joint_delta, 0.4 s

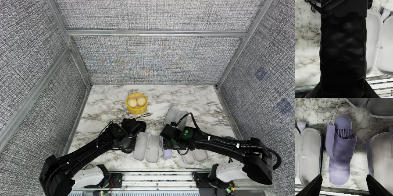R joints 59 82 56 -51 10 58, 171 -78 92, 26 9 -96, 1 -100 -9, 74. L joints -45 67 51 -65 -7 -35, 160 174 112, 19 -3 -98, -16 -99 0, 52. Camera -121 68 877, 64 -1 -77, 0 -100 0

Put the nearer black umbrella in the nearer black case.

R499553444612468549501 L500500500500500500487
